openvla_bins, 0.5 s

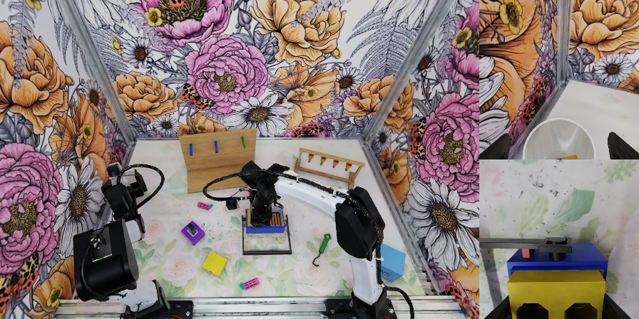R 58 201 880, -17 63 75, 0 -77 64, 69. L -406 60 876, -39 -60 70, 92 -30 26, 81. Camera 880, 0 -65 -76

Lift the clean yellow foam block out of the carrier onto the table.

99 111 153 135 122 132 162 128 128 128 128 128 128 221
